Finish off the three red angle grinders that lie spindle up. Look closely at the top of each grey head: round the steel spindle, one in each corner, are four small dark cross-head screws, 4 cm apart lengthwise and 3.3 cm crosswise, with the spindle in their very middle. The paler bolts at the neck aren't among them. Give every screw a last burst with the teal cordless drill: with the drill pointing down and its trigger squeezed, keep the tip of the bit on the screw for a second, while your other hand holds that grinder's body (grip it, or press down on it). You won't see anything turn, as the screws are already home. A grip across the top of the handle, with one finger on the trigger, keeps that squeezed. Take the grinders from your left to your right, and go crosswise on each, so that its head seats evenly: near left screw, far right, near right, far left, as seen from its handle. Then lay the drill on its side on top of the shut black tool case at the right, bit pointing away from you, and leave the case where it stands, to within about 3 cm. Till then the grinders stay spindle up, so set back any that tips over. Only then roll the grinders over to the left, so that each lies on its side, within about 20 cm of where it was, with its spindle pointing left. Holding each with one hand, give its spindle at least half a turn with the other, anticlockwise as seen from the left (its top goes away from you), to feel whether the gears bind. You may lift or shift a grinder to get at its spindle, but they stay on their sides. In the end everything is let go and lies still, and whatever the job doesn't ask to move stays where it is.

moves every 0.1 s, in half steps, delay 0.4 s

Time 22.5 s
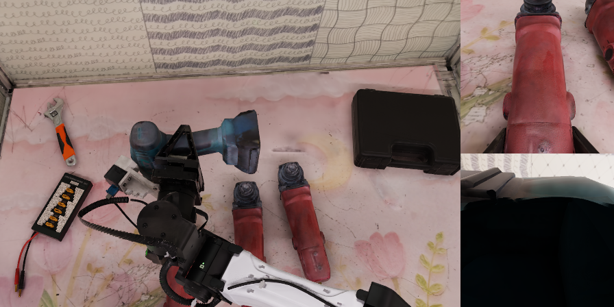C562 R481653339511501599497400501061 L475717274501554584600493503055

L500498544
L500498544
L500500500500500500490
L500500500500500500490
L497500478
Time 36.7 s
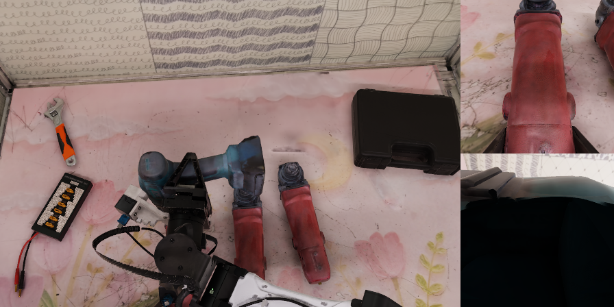C562 R483662331507500600495400500061 L474718287499556583600494505055

R494490494502498502490
R489480489504498506490
R493472488504498506490
R497466490504498508490
R503450486505498512490
R503432482507496514490
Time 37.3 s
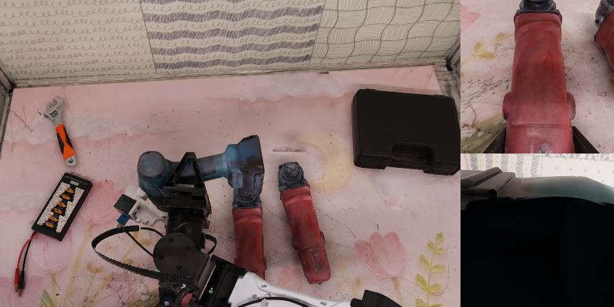C562 R483662331507500600494400500061 L474718287499556583600494505055

R505416480509496518490
R507400476511496523490
R511394475511496525490
R515388473511496525490
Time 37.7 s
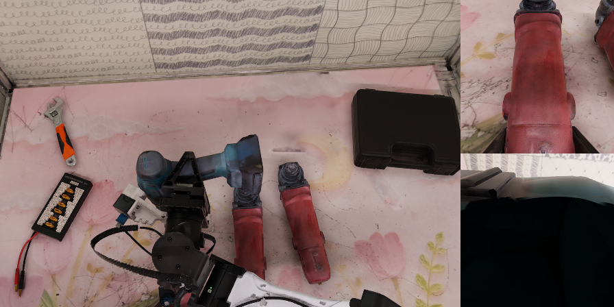C562 R482662331507500600494400500061 L474718287499556583600494505055

R521390479511498525490
R523396485511500525490
R526408497511502523490
R530422508509504520490
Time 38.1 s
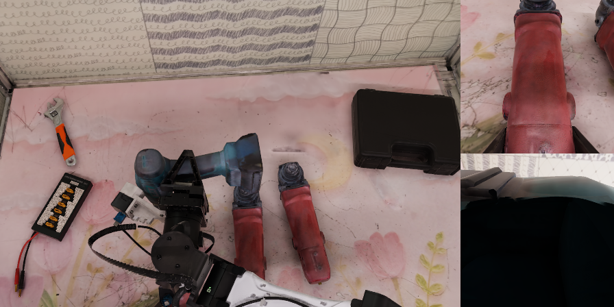C562 R482660331507499600496400499061 L474718287499556583600494505055

R535432516509506516490
R541440526507508516490
R544452530507510512490
R544462530505510510490
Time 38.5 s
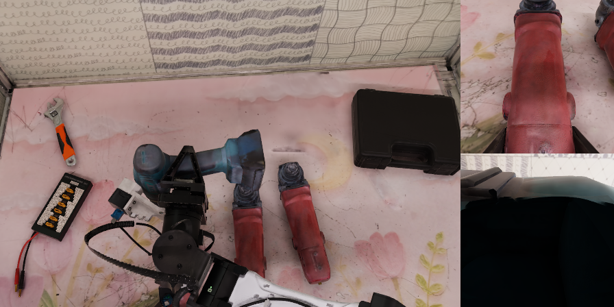C562 R482655331507498600499400498061 L474718287499556583600494505055

R539472524506508508490
R531480518504506506490
R520480507504504506490
R514490501502502504490
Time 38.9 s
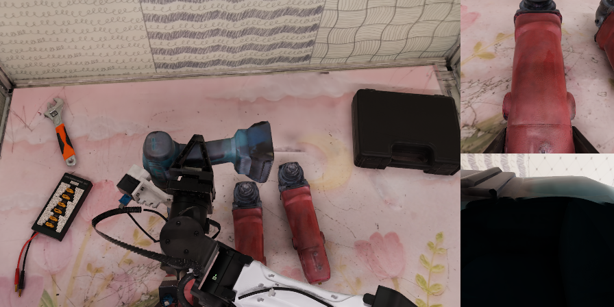C562 R487654336512497599500400497061 L474718287499556583600494505055

R510496499
R508498498502500502490
R508504498
R506510498500500500490
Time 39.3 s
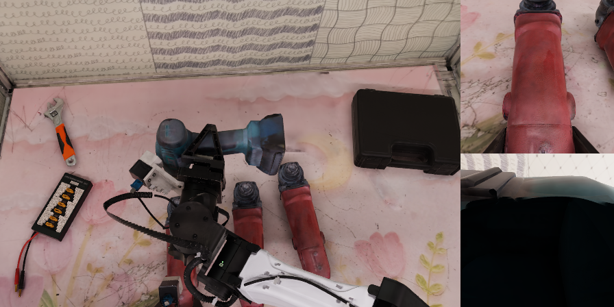C562 R491654340516497599500400497061 L474718287499556583600494505055

R506510496
R504512494500498498490
R504516494
R504518494498498498490
R502516494
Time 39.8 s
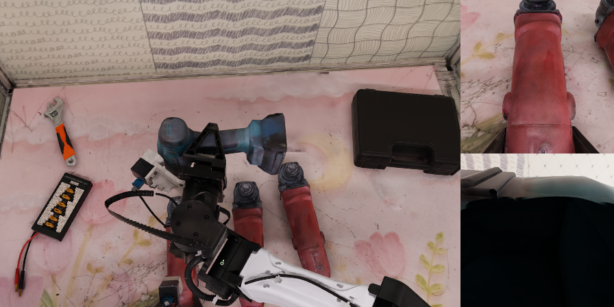C562 R491654341517497599499400497061 L474718287499556583600494505055

R502512494
R502514494
R502512496
R502514496
R502512494
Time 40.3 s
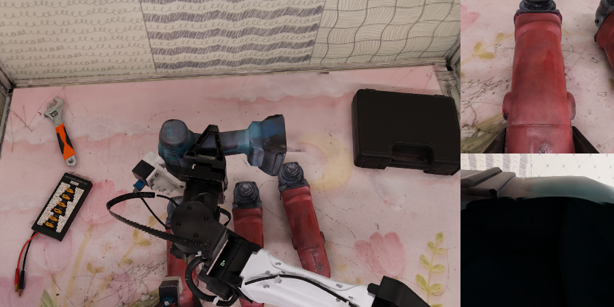C562 R492656340517498599498400498061 L474718287499556583600494505055

R502512494
R502512494
R502512494
R502508496
R500498496
R500490498
R498488498
R498490498
R500490498
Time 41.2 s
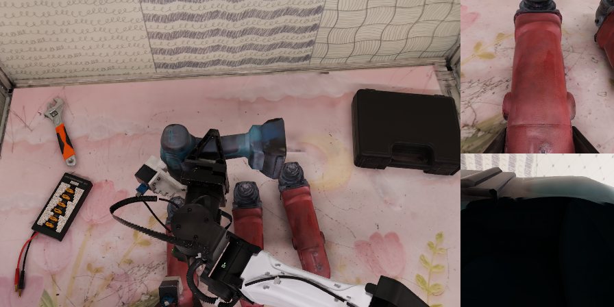C562 R492659340517499599496400500061 L474718287499556583600494505055

R500492498
R500494498
R502494498
R502494500
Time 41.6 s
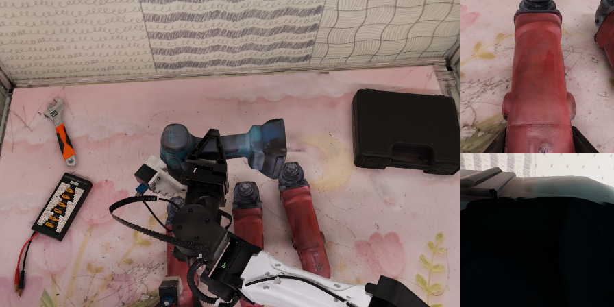C562 R492658340517498599498400499061 L474718287499556583600494505055

R502494500
R502494498500500498490
R502494496
R502496494
R502496494
R504494494
R504492496
R504494496500500498490
R502494496
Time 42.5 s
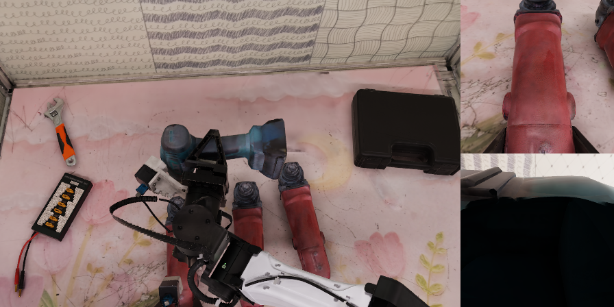C562 R492659340516498599498400499061 L474718287499556583600494505055

R502496496
R500494498
R500498498500500496490
R498500500
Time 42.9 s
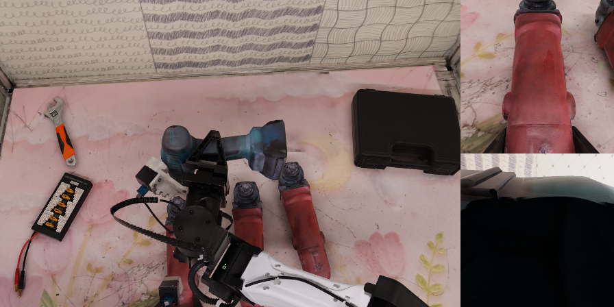C562 R492660340516499599497400499061 L474718287499556583600494505055

R498504500
R496506500
R496510500498500496490
R496512502496500494490
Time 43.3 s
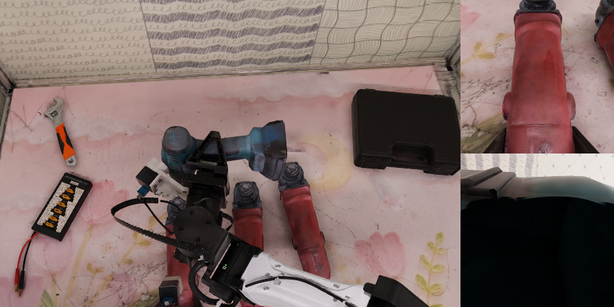C562 R492660340516499599497400499061 L474718287499556583600494505055

R496516502496500494490
R494520502496500492490
R496526502494500492490
R496530502495500490490
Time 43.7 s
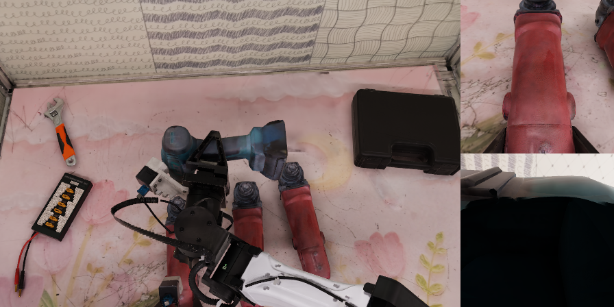C562 R492659340516498599497400499061 L474718287499556583600494505055

R496534500495500490490
R496536500495500488490
R496534502495500490490
R494532502495500490490
R494526502494500492490
R494524502496500492490
R494522502496500492490
R494520502496500492490
